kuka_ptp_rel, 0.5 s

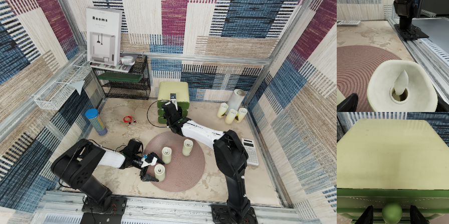R joints 42 118 91 0 39 17, 492 8 194, 93 1 -36, 2 -100 2, 47. L joints -25 91 22 15 72 53, 152 57 70, -24 -94 -24, -97 24 3, 85. Camera -99 6 817, 66 3 -75, 7 -100 1

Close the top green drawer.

R: PTP_REL {A1 3.33, A2 -5.86, A3 -7.74, A4 -0.18, A5 2.88, A6 2.07}
R: GRIP(46.9)
L: PTP_REL {A1 6.08, A2 -12.54, A3 13.77, A4 -48.30, A5 3.06, A6 25.57}
L: GRIP(85.7)
